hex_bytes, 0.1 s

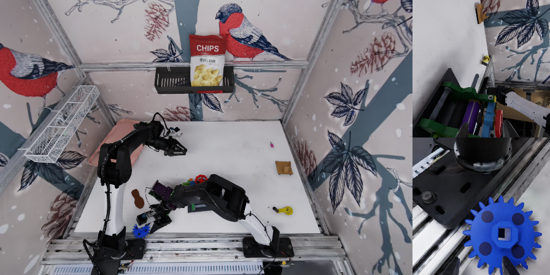R -255 858 205, -60 62 -51, -63 2 78, 34. L -117 718 513, 93 28 -22, 25 -95 -17, 31. Camera 881, -1 77 64, 100 1 0

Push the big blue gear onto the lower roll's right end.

8008008008067F57FFB858057F87FA7F88077F9AF9
